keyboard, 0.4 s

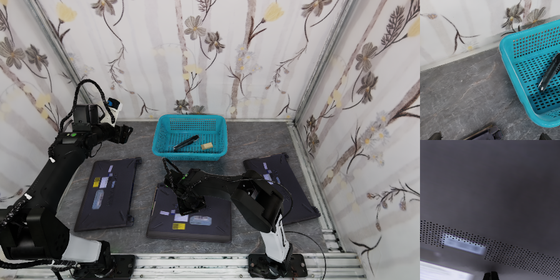R -68 844 323, -4 100 -1, 96 4 27, 0. L -342 598 560, 18 59 78, 95 12 -31, 78. Camera 885, 1 77 64, 100 -1 0

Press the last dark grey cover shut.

R> f7
